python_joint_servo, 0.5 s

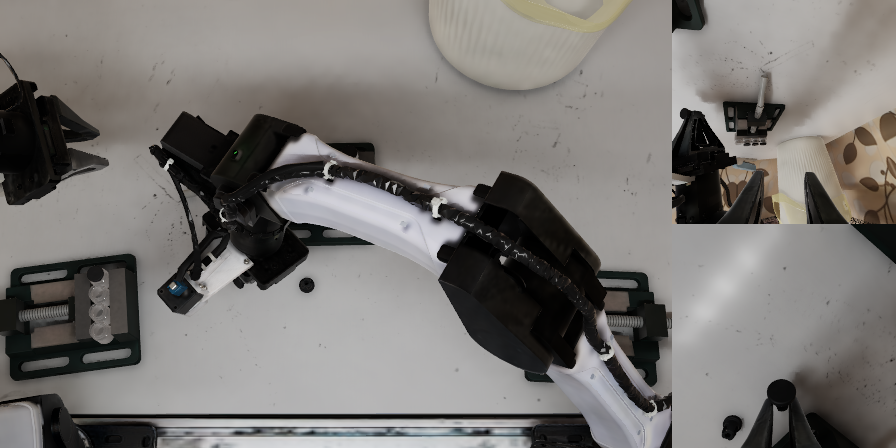R joints 59 131 106 -61 -14 -73, 204 107 43, -17 18 -97, 74 67 0, 10. L joints 10 81 64 -58 34 -101, 297 259 168, 30 -51 -81, 94 31 16, 28. Camera -34 3 878, 33 1 -94, 0 -100 -1
right.servo_j([1.026, 2.294, 1.859, -1.072, -0.237, -1.277])
right.gripper.move(0.010)
left.servo_j([0.168, 1.414, 1.113, -1.006, 0.585, -1.755])
left.gripper.move(0.028)

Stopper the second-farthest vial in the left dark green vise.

right.servo_j([0.969, 1.966, 1.439, -0.640, -0.321, -0.942])
right.gripper.move(0.000)
left.servo_j([0.004, 1.375, 1.070, -1.000, 0.582, -1.761])
left.gripper.move(0.033)
